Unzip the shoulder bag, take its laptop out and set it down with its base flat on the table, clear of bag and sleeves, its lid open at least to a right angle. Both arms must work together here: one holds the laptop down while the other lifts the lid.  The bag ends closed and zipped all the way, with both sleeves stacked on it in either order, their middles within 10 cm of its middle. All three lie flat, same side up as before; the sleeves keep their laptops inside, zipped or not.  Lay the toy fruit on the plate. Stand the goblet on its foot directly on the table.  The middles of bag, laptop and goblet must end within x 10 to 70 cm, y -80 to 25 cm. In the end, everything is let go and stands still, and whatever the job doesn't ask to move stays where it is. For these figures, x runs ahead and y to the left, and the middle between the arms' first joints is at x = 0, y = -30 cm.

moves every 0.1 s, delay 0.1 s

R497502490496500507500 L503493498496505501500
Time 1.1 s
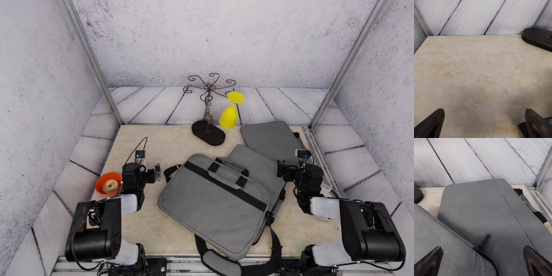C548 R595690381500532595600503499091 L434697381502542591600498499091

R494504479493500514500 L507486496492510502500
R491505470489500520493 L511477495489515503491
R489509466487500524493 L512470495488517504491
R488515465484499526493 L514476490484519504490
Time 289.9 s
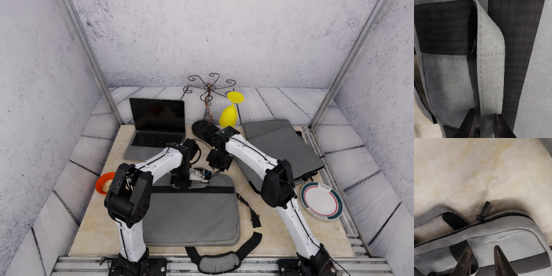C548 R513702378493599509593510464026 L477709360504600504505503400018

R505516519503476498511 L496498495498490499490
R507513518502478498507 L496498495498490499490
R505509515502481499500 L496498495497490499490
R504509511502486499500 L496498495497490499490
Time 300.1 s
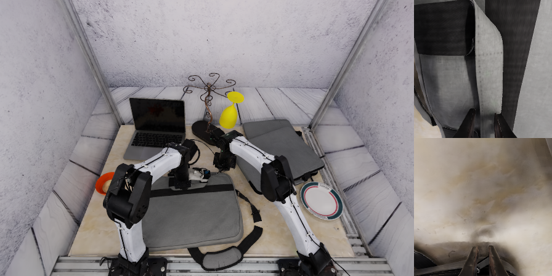C548 R522716387494600507598507483010 L476709358504600501513501401019

R509497501
R505500501
R502501502
hold
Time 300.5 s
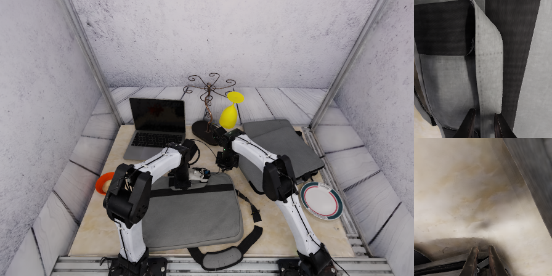C548 R524715386495600505598506481010 L476709359504600501513501401019

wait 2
R508500499500507498491
R515500497499515498491
R518500495499522497491
R518499494499525497491
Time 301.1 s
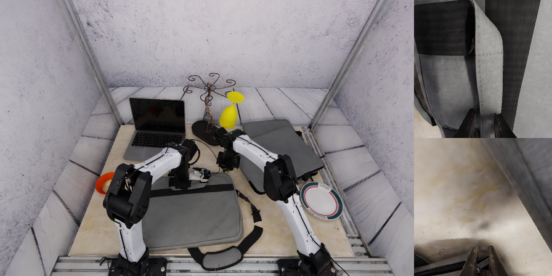C548 R527715385497600505596504472010 L476709358505600501513500401019

R515500494499527496491
R514501493500528496491
R514501492500528495491
R516501490501529495491
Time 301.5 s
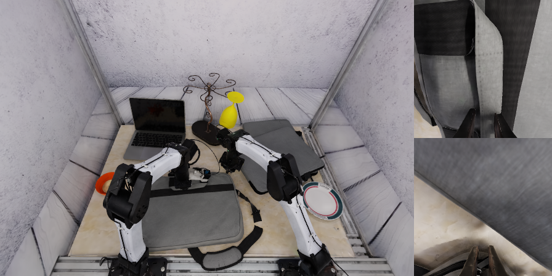C548 R530714383500600504588502452010 L476709358505600501513500401019

R514500490502528495491
R514500489503529494491
R512500489503528494491
R512501489503528493491
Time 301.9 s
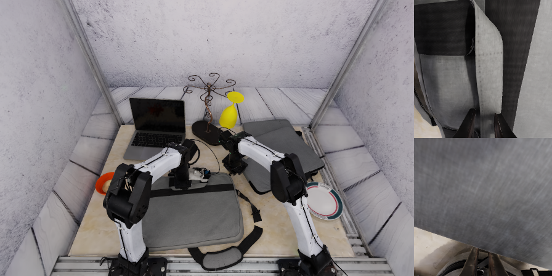C548 R534714379504600503569499428010 L476709358505600501513500401019

R512501488503528492491
R512501486504528491491
R512501482503528490491
R512501479503528489491
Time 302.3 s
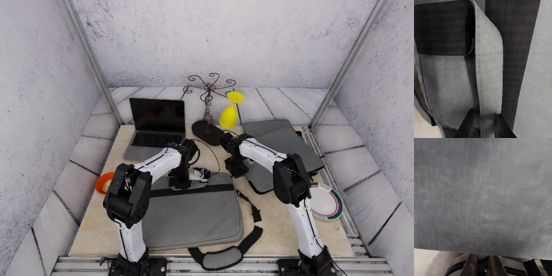C548 R536714375506600502550499414010 L476709358505600501513500401019

R510502476502524490491
R509502472501521491491
R508502470500515492491
R507501470500511493491
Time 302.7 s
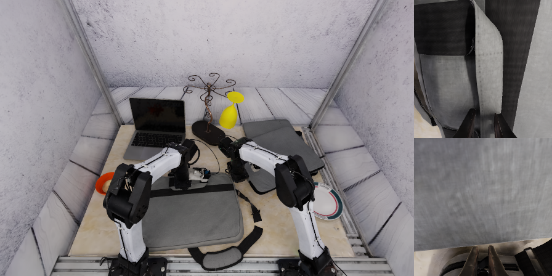C548 R537714369511599501529498404010 L476709358505600501513500401019

R506502478500506494491
R506503479500503494491
R506503480500501494491
R505503479500500494491
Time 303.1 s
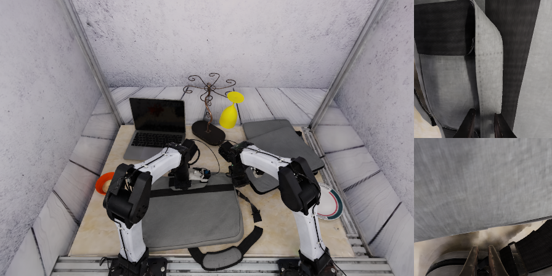C548 R538713363511599500522498402010 L476709358505600501513500401018

R505502484500499494491
R505503486500499495491
R504504487500499495491
R504504486499499495491
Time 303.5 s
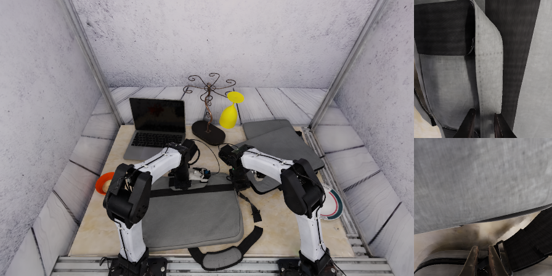C548 R538713359512599501522498402010 L476709358505600501513500401018

R504503486499499495491
R505503484499499495491
R505503484499499495491
R505502487499500495491 L499500502
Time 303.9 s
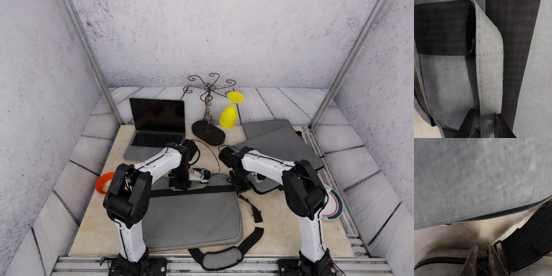C548 R538713357512599501522499402010 L476709358505600500511499401018

R504503490499500495491 L499500503
R504503491499500495491 L499500503
R504503491499499495491 L499500503
R504503491499499495491 L499500503
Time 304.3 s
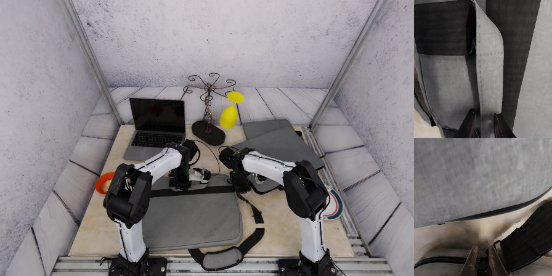C548 R538713356512599501521499402010 L476709358505600500511499401018

R504503492499499495491 L499500503
R504503493498499495491 L499500503
R504502494498499496491 L499500504
R504502494497500497491 L500500504501498499504
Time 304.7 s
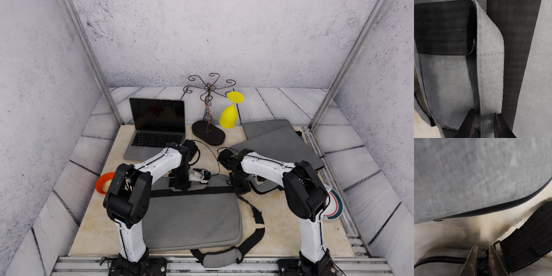C548 R538713356514599503522500402010 L476709357505600499511499401018

R504502494497500498491 L500500504
R504502495497500498491 L500500504501498500490
R504502495497500498491 L500500503
R504502495497500498491 L500500503501498500504
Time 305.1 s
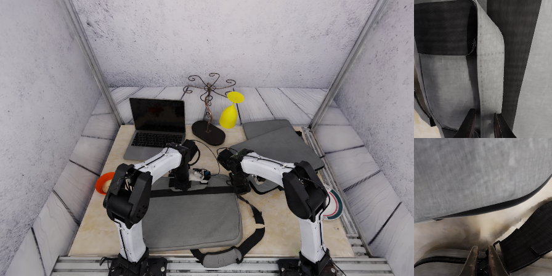C548 R538713356514599503522500402010 L476709357505600499511499401018

R504502495497500498491 L500500503
R504502495497500498491 L500499503501498500490
R503502495497500498491 L500500503
R503502496497500498491 L500500503
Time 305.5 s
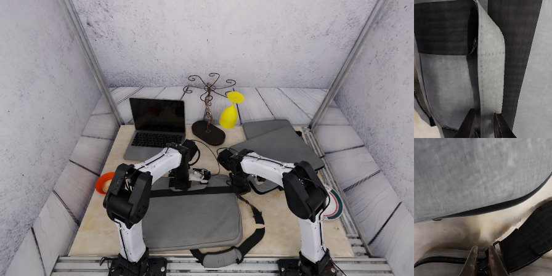C548 R538713355515599503522500402010 L476709357505600499512499401018

R503502496497500498491 L500500503501499500504
R503502496 L500500503
R503502496 L500500503501500500490
R503502496 L500499503
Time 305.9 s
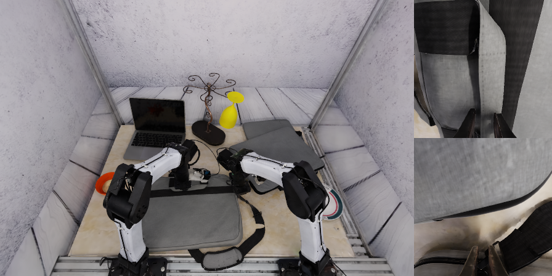C548 R538713356515599503522499402010 L476709357505600499513499401018

R503502496 L500499503501500500504
R502501496 L500499503
R502501496 L500499503501500500490
R502501496 L500499502
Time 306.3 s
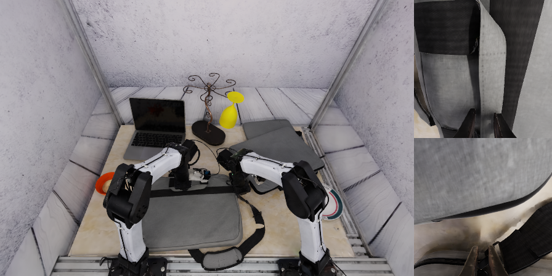C548 R539713355516599502522499402010 L476709357505600499513498401018

R503501496 L500499502501500500504
R502501496 L500500502
R502500496 L500500502501500500490
R503500493 L500499502
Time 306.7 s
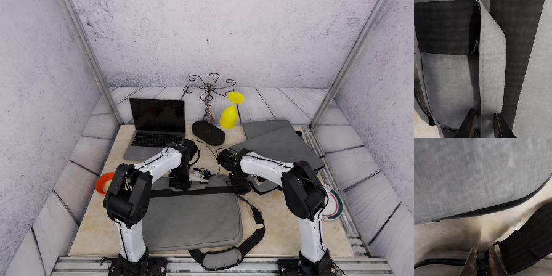C548 R539713355516599502522499402010 L476709357505600499513499401018

R503499490 L500499502501500500504
R503499490 L500499502
R503499487 L500500502501501500490
R503497485 L500500502
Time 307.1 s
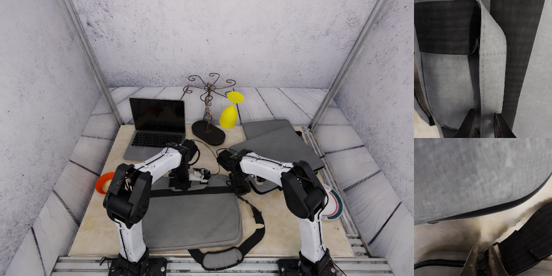C548 R539714355516599502521498402010 L476709357505600499513499401018

R502496486 L500500502501500500504
R502495488
R501495490 L500500502501500500490
R501495491 L500500502
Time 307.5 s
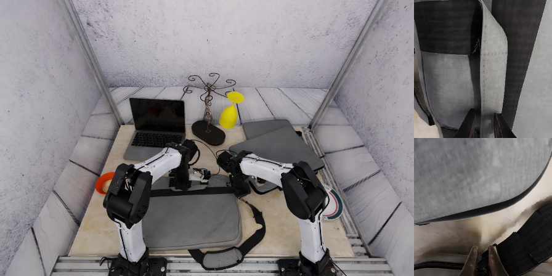C548 R539714354517599502521498402010 L476709357505600499513498401018

R501495491 L500500502
R501495491
R501495492 L500500502501500500504
R501495492 L500500502
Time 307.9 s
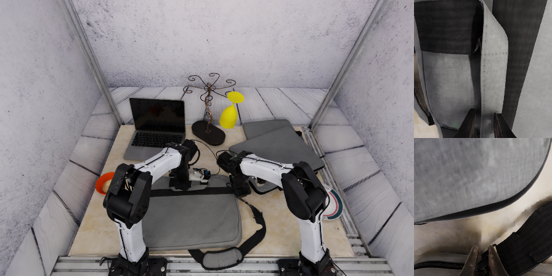C548 R539714353517599502522498402010 L476709357505600499513498401018

R501496492 L500500502501500500490
R501495493 L500500502
R501496493 L499500502
R501496493 L500500502
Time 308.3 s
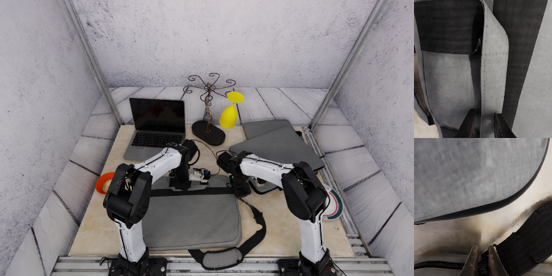C548 R539714353517598502522498402010 L476709357505600499513498401018

R501496493
R500496494 L499500502
R500496495 L499500502
R500496495 L499500502
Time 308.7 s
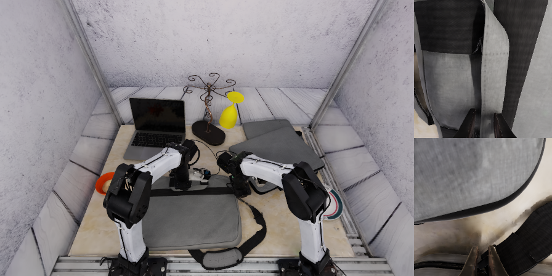C548 R539714353517598502522498402010 L476709357505600499513498401018

R500496495 L499500502
R501496496 L499500502
R501496497 L499500502
R501496497 L499500502
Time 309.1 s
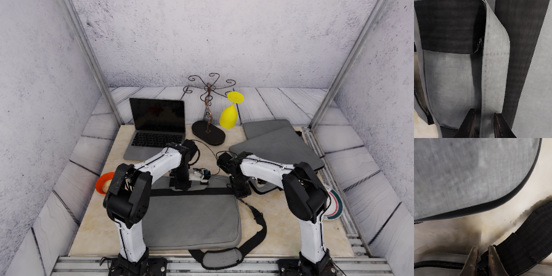C548 R539714352517598502522498402010 L476709357505600499513498401018

R500497497 L499500502
R500497497 L499500502
R500498498
R500498498
R500498498 L499500502
R500498498 L499500502
R500498498 L499500502
R501499498 L499500502
R501499498 L499500502
R501499498
R501499498
R501499498
R501499498
R501499496499498500491 L500500502501499500490
R501499494499497500491 L500500503501497500490
R501500492499495500491 L500500503501495500490
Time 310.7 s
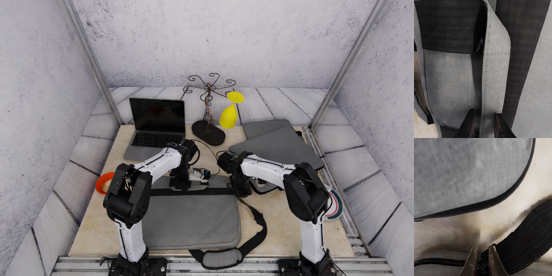C548 R539713352517599502522498402010 L476709357505600499513498401018

R501501490499494500491 L500500504501493500490
R501503491499495500491 L499500504501493500490
R501504494499496499491 L499500504501494500490
R501504496499497499491 L499500504501494501490
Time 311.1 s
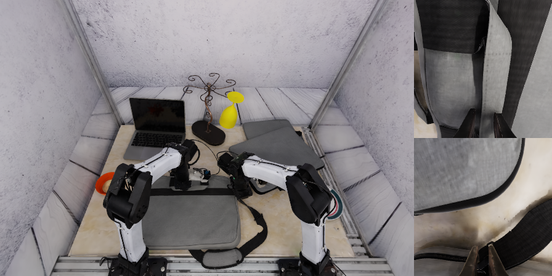C548 R539712350516599503524499403010 L476709357505600499513498401018

R501504496499497499491 L499500503501494501490
R501504496499497499491 L499500504501494501490
R501504496499497499491 L499500504501494500490
R501504496499497499491 L499500504501494500490
R501504496499497499491 L500500504501494500490
R501504496 L500500504501494501490
R501504496 L499500504501494501490
R501504496 L499500504501494500490
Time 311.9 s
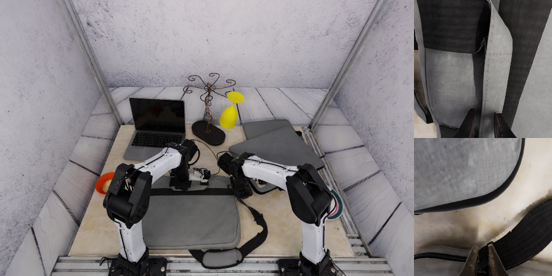C548 R539712350516599503525499403010 L476709357505600499514498401018

R501504496 L499500503501494500490
R501504496 L500500503501495500490
R501504496 L499500503501495500490
R501504496 L499500503501495500490
R501502499 L499500502501497500490
R501500503 L498500501501500500490
R501500503499498499514
R501500502499498499511
R501501502499499499509
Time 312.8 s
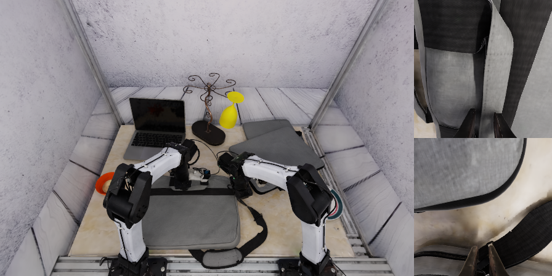C548 R539712350516599502526498403016 L476709358505600499514498401018

R501501503
R501502503
R501502503
R501492504
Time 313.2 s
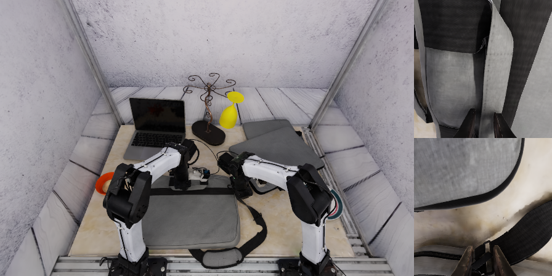C548 R539711350516599502526498404021 L476709358505600499515499401018

R501483504
R501476504500498499504
R502474504500497499500 L500501498
R503476504501496499500 L500502497
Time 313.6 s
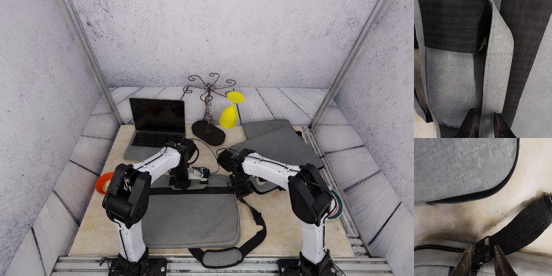C548 R539707351516599501528497404024 L476708358506600501515500401018

R503478504501495500510 L500503496
R501480509504494501510 L502503493498503501490
R491481523510494505506 L508503484495509500490
R487482530514495507500 L508503481493510500504
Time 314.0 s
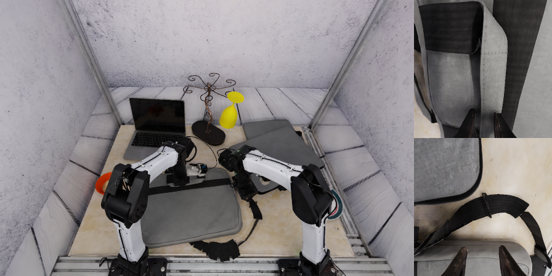C548 R543702344522597490532483407035 L473708363505600507524505403018

R486484532515495507500 L506503481493509500500
R486485533515495507500 L505503481493508500490
R486486533515495508500 L503503482493506500490
R486488534516496508500 L501503484493504500504
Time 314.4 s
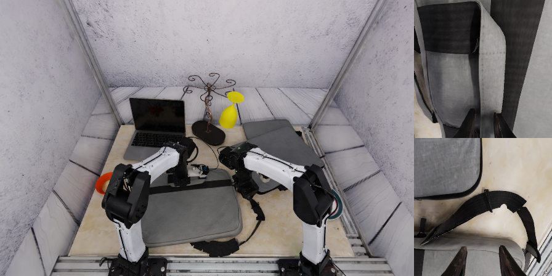C548 R543698344522597489537481409035 L475708362504600507518506402018

R486491533516498507500 L500503486494502500500
R485493533516499507500 L499502488494501500500
R485494534516500508500 L499502489495500500490
R485495534516500508500 L499501491496499500490
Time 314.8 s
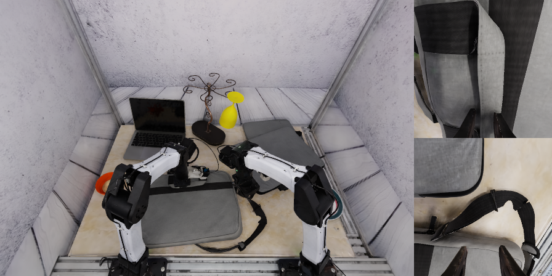C548 R543697344522597489539481410035 L475708361504600505515504401018

R485496534517501508500 L500501494497499499504
R485497533516501507500 L501501495
R486498530515501507500 L501501495
R487500526512501506500 L501501496
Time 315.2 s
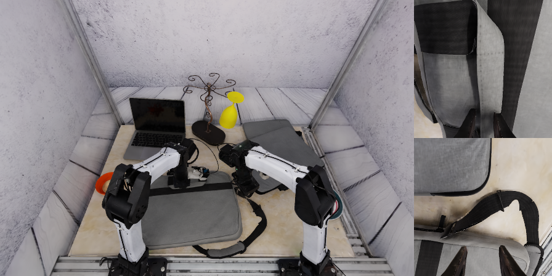C548 R542695347520598495541487410035 L474708360504600504515503401017

R489501520509501505500 L501501497
R491502515507501504500 L501501497
R493502511505501503500 L501501498
R495501506503500502500 L501501498
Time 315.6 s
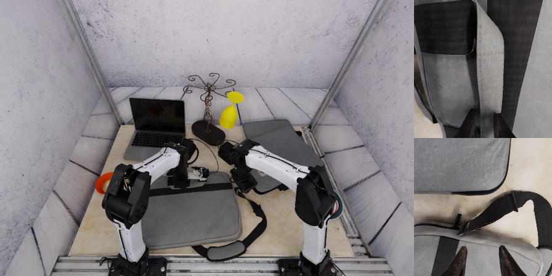C548 R540695351517599502541495409035 L474708360504600503515503401017

R498501503 L501501498
L501500498
L501501498
R501501498
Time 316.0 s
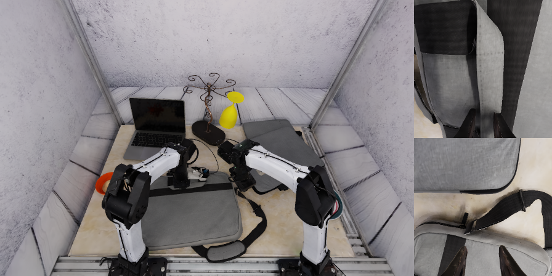C548 R539696352516599504541497409035 L474708359504600503515502401017

R501501498
R501501498
R501501498
R501501498
R501501498
R501501498
R501501498
R501501498
hold
R501501498
R501501498
hold
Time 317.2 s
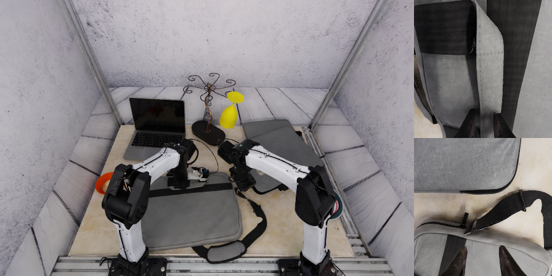C548 R539696352516599504541497409035 L474708359504600502516502401017

hold
hold
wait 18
R507497498505494502500 L500500502501500501539
R514494496510489504500 L500500502501500501539
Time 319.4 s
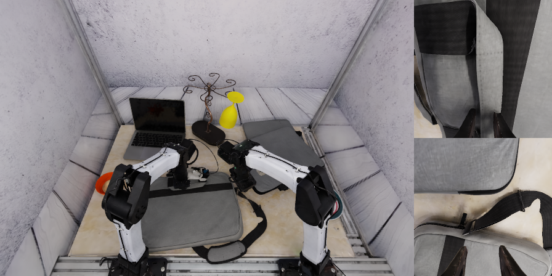C548 R539696351516599503541496409035 L475708358506600501517500401024

R518490496514483506508 L498485505502502502524
R516486504519480508507 L495470513506503504500
R514487509521479508508 L495456514507504504500
R513490510521478507500 L494446515508504505500
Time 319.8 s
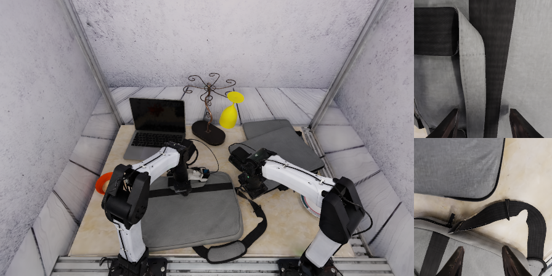C548 R548693345509598516555509417043 L476705355509599495519493402055

R512490511521478507506 L486448514508500505500
R512488512522477507500 L479452510507496506500
R511488512522477507506 L466462508507489507500
R510488512522476507500 L456469509507483507500
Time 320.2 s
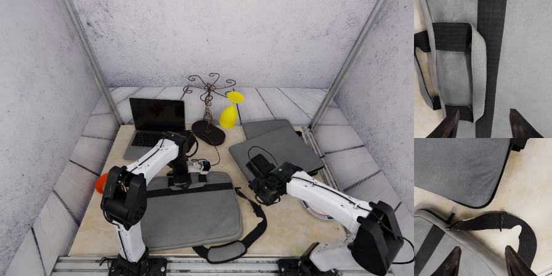C548 R555692342500595530567523429050 L476695356509599495522493403055

R506490513521479508505 L449474511508479508500
R504492513519482509500 L447477512508477508500
R500494514516492510500 L446482510507480509506
R498495516514501511500 L443486509507483509506
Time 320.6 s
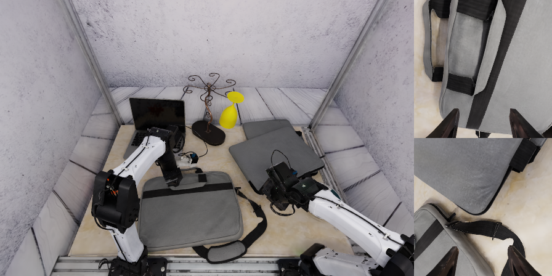C548 R563691341489589544575537444055 L465690356510599496544492411057

R495495516511505511500 L448489508507488510500
R496497517510509512500 L447490508507491510500
R497497517509512513500 L445490508507493510500
R498498517509513513500 L440491508507493511500
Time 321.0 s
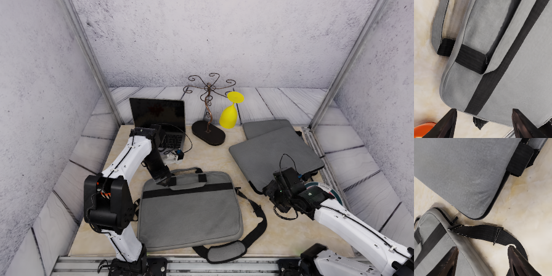C548 R565694342485585551568546443055 L451689356510599496561490422061

R499498517510514514506 L438491507507494511505
R500497518510515514506 L438491506506495511505
R501497518510516514500 L438491506506496512500
R501496520510516513500 L437492505506496512500
